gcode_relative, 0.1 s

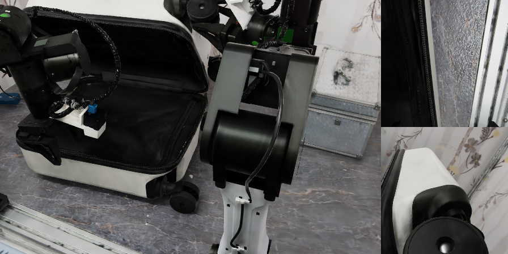R 333 -117 368, 15 99 2, 87 -14 47, 55. L 108 84 153, 2 -19 -98, -100 -10 0, 70. Camera -301 -367 642, 72 32 -62, 41 -91 0

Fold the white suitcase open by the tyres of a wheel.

T1 G91 G1 X0.0 Y0.0 Z0.0 A0.0 B0.1 C0.2 S43.6
T2 G91 G1 X0.0 Y0.0 Z0.0 A0.0 B0.0 C0.0 S70.5
